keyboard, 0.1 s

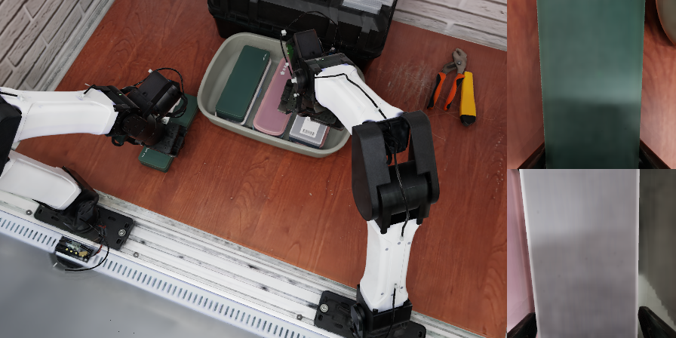R 137 834 512, 14 95 29, 93 -2 -37, 87. L -199 879 470, 12 95 30, 93 0 -37, 68. Camera 898, 0 91 41, 100 0 0

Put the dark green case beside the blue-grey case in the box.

R> r3 s1 L> a2 s1 x11
